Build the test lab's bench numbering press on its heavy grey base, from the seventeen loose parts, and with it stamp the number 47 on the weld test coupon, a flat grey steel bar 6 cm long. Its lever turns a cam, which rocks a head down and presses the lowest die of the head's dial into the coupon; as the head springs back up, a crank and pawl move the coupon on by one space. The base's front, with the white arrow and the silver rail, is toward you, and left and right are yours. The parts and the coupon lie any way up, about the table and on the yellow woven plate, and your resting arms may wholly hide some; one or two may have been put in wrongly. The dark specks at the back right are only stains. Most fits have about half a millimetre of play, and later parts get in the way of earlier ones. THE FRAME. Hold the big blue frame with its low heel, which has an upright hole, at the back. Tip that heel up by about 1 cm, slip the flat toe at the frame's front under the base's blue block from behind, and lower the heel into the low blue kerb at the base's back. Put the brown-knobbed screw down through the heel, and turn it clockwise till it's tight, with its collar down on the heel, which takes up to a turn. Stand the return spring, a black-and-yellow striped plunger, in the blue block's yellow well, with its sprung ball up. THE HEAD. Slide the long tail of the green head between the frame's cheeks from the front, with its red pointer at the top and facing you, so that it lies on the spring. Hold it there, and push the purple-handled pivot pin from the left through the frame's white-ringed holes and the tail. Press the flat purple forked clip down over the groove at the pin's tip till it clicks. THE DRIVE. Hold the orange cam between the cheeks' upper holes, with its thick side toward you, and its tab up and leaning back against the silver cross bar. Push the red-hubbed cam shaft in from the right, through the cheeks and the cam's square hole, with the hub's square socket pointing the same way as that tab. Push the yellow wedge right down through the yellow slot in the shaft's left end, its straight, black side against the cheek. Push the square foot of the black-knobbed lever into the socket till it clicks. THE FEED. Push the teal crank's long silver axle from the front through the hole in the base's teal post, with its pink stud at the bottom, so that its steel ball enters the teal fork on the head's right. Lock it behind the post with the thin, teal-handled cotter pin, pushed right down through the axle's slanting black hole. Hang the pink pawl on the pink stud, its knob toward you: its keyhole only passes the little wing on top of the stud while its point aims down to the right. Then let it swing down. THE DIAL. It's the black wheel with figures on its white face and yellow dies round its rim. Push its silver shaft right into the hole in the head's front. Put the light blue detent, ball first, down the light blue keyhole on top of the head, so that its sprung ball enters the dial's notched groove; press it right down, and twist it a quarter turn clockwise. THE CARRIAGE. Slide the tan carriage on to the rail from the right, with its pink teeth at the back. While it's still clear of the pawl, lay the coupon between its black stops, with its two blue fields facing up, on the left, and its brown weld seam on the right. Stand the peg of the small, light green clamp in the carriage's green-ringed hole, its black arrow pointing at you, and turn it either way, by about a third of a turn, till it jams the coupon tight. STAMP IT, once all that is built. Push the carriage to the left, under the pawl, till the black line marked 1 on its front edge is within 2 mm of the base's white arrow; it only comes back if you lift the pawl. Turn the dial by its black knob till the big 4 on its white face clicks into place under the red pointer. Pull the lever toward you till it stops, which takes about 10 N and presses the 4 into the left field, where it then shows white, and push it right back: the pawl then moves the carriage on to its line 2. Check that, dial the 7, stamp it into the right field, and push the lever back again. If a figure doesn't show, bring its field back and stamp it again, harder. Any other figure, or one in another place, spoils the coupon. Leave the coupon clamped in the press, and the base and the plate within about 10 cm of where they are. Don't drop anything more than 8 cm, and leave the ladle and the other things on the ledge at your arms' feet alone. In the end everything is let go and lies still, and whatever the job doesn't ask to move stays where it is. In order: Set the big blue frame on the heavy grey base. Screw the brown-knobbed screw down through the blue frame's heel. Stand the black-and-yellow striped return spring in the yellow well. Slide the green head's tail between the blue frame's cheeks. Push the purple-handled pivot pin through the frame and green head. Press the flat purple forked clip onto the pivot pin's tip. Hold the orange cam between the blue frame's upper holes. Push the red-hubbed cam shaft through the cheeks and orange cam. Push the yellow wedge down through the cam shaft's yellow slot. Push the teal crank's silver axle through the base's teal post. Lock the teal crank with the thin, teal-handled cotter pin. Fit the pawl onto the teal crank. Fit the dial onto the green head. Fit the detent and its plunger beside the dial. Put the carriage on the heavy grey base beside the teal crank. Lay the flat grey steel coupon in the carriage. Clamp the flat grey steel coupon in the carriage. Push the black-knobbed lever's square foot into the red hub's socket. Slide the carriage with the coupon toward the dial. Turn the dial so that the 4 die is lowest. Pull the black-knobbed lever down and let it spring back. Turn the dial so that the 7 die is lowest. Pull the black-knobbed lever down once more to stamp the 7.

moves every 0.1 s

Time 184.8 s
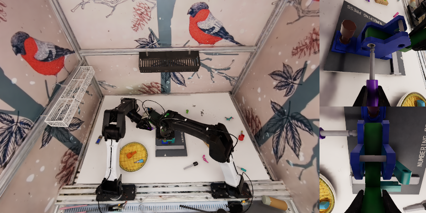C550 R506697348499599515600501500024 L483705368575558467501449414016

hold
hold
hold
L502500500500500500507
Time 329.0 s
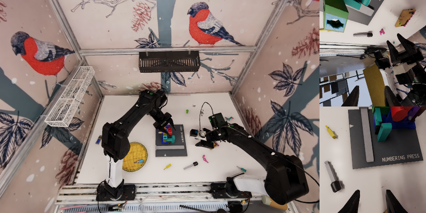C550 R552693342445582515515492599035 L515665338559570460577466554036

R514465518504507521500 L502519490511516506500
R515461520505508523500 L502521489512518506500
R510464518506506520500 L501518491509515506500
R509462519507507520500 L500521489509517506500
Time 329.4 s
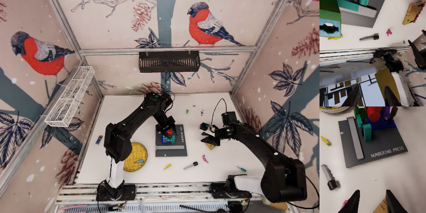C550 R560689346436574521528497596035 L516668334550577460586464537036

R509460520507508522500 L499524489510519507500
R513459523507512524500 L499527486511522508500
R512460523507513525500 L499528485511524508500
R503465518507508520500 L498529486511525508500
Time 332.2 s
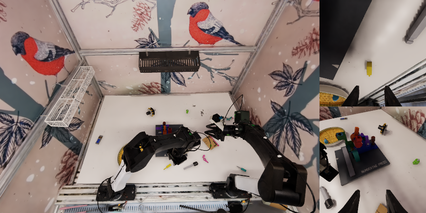C550 R564678353422552536543502590035 L514706315480597485555498416036

L498506503502503502500
L498505503502502503500
L498505502502502503500
L499504502501502502500
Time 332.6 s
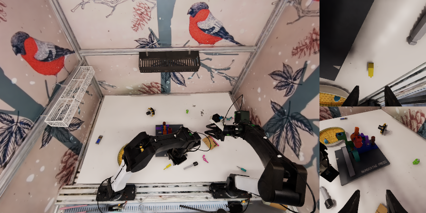C550 R564678353422552536543502590035 L514707315479597486553500415036

L499502501
hold
hold
hold
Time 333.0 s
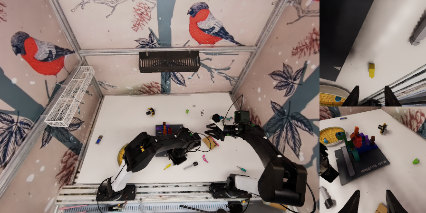C550 R564678353423552536544502590035 L513708316478597487552500415036

hold
L499506500
L498512499
L497517499499499500500
L497518499
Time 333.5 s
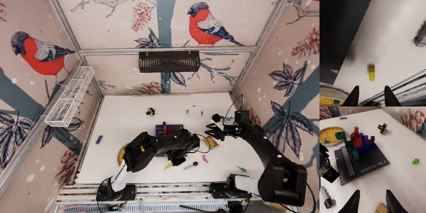C550 R564678353423552537544502590035 L512711315477596487552501415036

L500513500
L500512500
L500512499
L499510499
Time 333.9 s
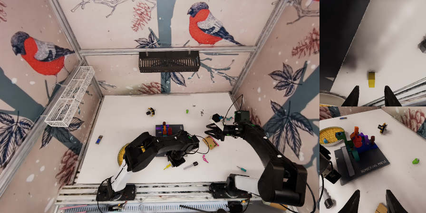C550 R564678353423552536544502590035 L512714315478597487552500415036

L498510498
L499510499
L498510498
L498510499
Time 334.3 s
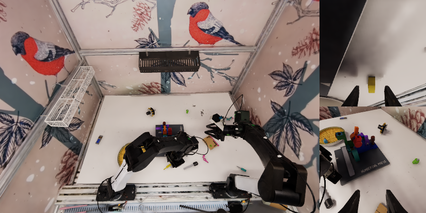C550 R564678353423552536544502590035 L512716315478597487552500415036

L498511498
L499509498
L499507498
L499504499
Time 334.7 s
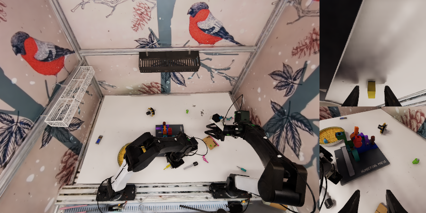C550 R564678353423552536544502590035 L511718315478597487552500415036

L499503499
L499503499
L499502499
L499502499
L499502499
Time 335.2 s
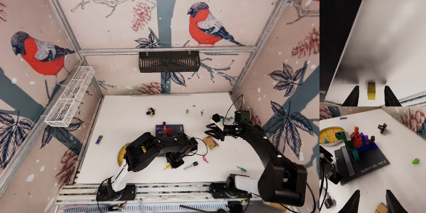C550 R564678353423552536544502590035 L511719315478597487552500415036

hold
hold
hold
hold
L500500500500500499464
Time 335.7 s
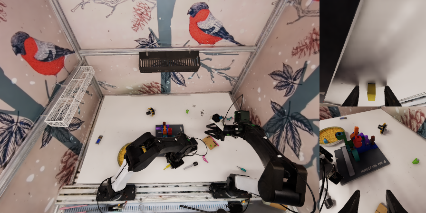C550 R564678353423552536544502590035 L511719314478597487552500415025

L500500500500500499464
L500499500500500499486
L500499500500500499491
L500499500500500499491
L500499500500500499491
L500491500
L500482500
L500474500
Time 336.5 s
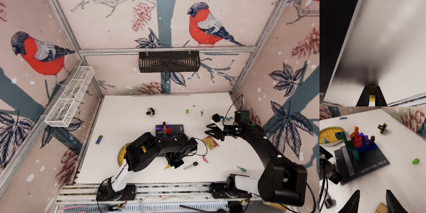C550 R564678353423552536544502590035 L511719314478597487552500415010

L500466500
L503467501
L504471502501500497491
L503478501501500497491
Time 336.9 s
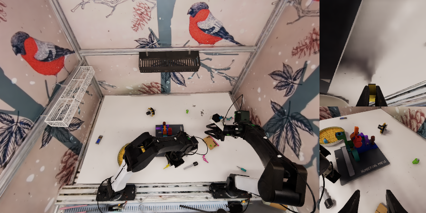C550 R564678353423552536544502590035 L511715314476596486552500415010

L502482501
L503483501
L503483501
L503485501
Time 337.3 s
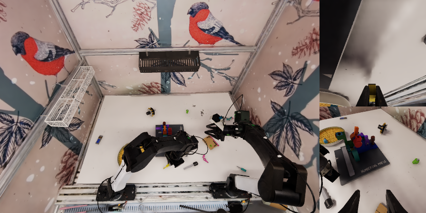C550 R564678353423552536544502590035 L510713314477596486552500415010

L503489501
L501496500
hold
hold
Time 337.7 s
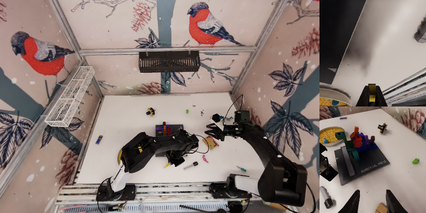C550 R564678353423552536544502590035 L511710314479597487552500415010

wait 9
L499483505501500493491
L498465510501501485491
L496451517502502478491
L497444522504502473491
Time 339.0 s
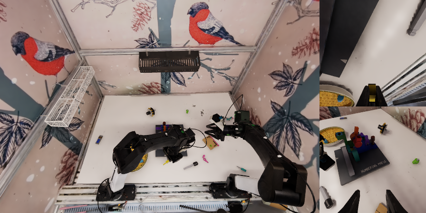C550 R564678353423552536544502590035 L510701318492599488552494415010

L497449524504504473491
L497458524503505474491
L498465527502506474491
L498467529502506474491
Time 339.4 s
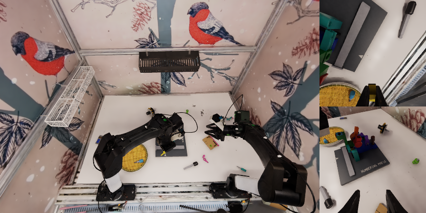C550 R564678353423552536544502590035 L506687327517598491550483415010

L499468531503507472491
L501469532504508471491
L502470533505508470491
L503472534506508469491
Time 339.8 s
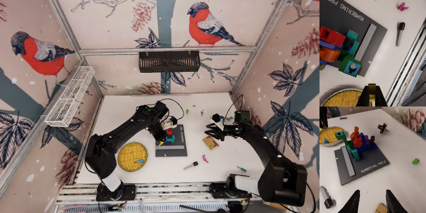C550 R564678353423552536544502590035 L502680338539591491544473414010

L503474534507508468491
L503475534508508468491
L504479533508509467491
L505481533508509467491
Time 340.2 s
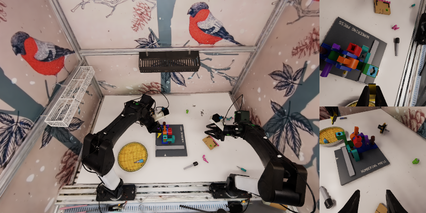C550 R564678353423552536544502590035 L499674349562578494534466412010

L505488531508509467491
L505495531507509468491
L505500528506508468491
L505501527507508467491
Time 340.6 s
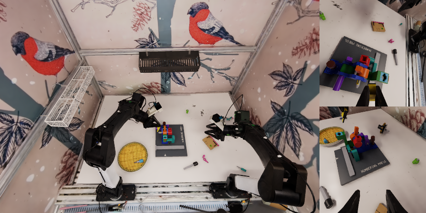C550 R564678353423552536544502590035 L497675358580560494522461411010

L505503523508507467491
L505505520508507467491
L506500513508506474491
L506500510508505477491
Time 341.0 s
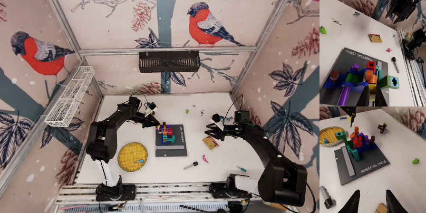C550 R564678353423552536544502590035 L497679363591540493511459409010

L505500507508505479491
L504502506506504481491
L503506504505503486491
L503505501504503489491
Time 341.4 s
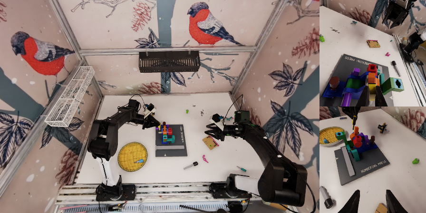C550 R564678353423552536544502590035 L497681364595530492505461408010

L503503500504502492491
L502504500503502493491
L502506498502502494491
L502505499502502494491
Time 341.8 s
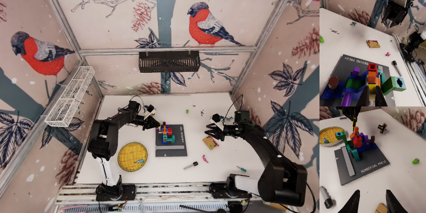C550 R564678353423552536544502590035 L497683363596528492504463407010

L502504499502502494491
L502502500502502494491
L502500500501502494491
L502500501501502494491
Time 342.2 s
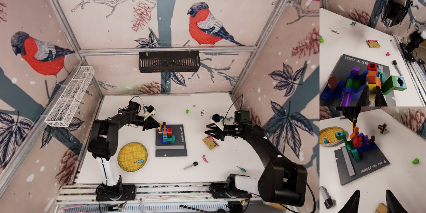C550 R564678353423552536544502590035 L497684363596528492503463407010

L502500500501502494491
L502500500501501495491
L502500500501501496491
L501499501501501497491
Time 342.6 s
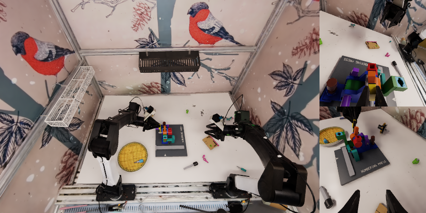C550 R564678353423552536544502590035 L498684363596525492501464407010

L501498501
hold
L500498501
L500498501
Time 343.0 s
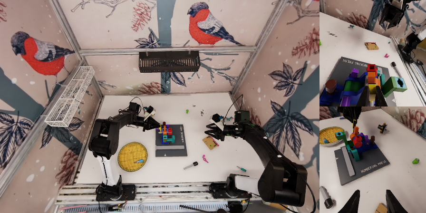C550 R564678353423552536544502590035 L498684363597523491500463407010

L500498501
L500498501
hold
L500498501
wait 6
L500503499
L501506499500499501491
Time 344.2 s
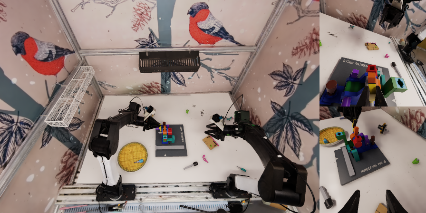C550 R564678353423552536544502590035 L498684363597523491500464407010

L501506499
L501506499
L501506498
L501506497
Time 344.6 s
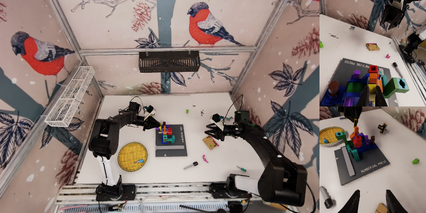C550 R564678353423552536544502590035 L498683364597523492500465406010

L501506496
L500506496
L500504497
hold
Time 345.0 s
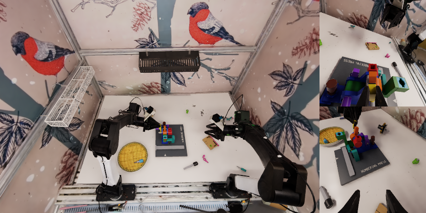C550 R564678353423552536544502590035 L498685363597523492501464407010

hold
hold
L500501500501499501505
L500502499
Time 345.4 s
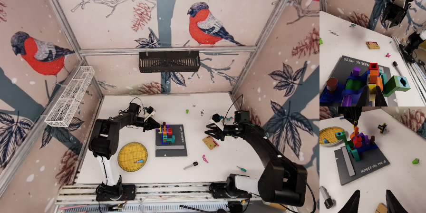C550 R564678353423552536544502590035 L498686363597524492502463407010

L500502498
L500503498
L500503498
L500503498
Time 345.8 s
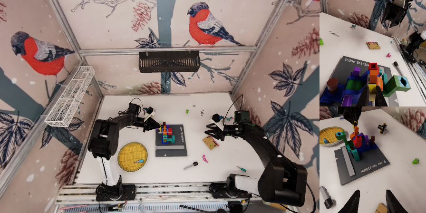C550 R564678353423552536544502590035 L498686363597523493502465406010

L500503498
L500503498
L500503498
L500503499
L500503499
L500503499
L500503499
L500503499
L500503499
L500503499
L500503499
L500503499
L500503499
L500500500
hold
L500499500
L500498501
L500497501
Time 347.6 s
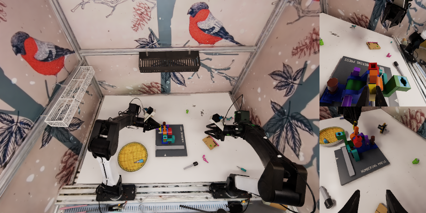C550 R564678353423552536544502590035 L498686363597523493502465406010

L500497501
L500496502497500500500
L501495502494500499500
L502495503495500499500
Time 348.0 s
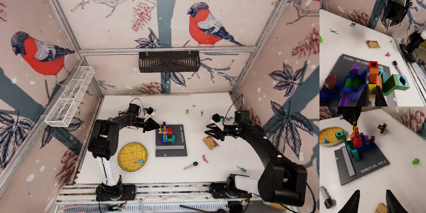C550 R564678353423552536544502590035 L498686362597525493503463407010

L502492504498501498500
L502492504498501497500
L502492504499501497500
L501492504499501496500
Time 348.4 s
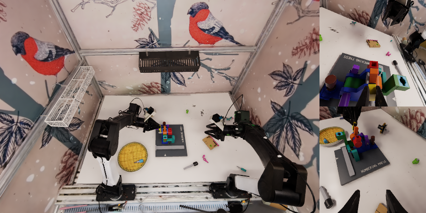C550 R564678353423552536544502590035 L498686363596526493503462408010

L502492504499501496500
L501492504499501496500
L501493503500501496500
L501492503501501496500
